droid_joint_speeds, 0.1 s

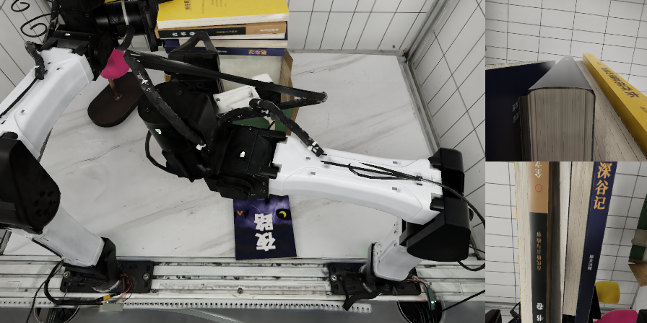R joints 76 99 95 -5 79 94, 259 57 399, 100 -6 -2, -3 -9 -100, 91. L joints -8 93 85 7 70 -96, 393 91 395, 21 -98 -2, 12 1 99, 70. Camera -118 0 752, 49 0 -87, 1 -100 0

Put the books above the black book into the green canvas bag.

[0.16, -0.82, -0.73, 0.06, -0.51, -0.01, 0.00, 0.06, 0.05, 0.32, -0.86, 0.08, 0.63, 0.48]
